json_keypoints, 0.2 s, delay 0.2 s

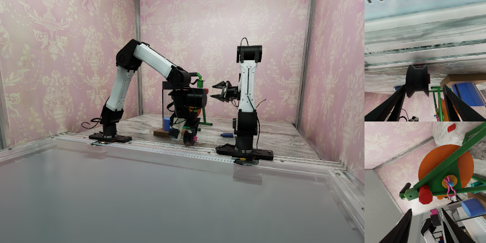R 380 -102 217, 18 98 0, -40 7 -91, 52. L 42 -63 58, 46 -2 -89, 11 99 4, 69. Camera -796 -343 273, 92 33 -19, 34 -94 0
{"right": {"points": [358.6, -220.2, 217.4, 393.9, -104.4, 249.6, 365.3, -99.7, 184.2]}, "left": {"points": [-12.5, -60.2, 164.6, 47.5, -18.2, 59.6, 37.5, -106.9, 56.4]}}

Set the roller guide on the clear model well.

{"right": {"points": [358.6, -220.2, 217.5, 393.9, -104.4, 249.7, 365.4, -99.7, 184.1]}, "left": {"points": [-6.0, -69.5, 150.2, 52.2, -29.1, 43.5, 45.5, -118.5, 43.6]}}
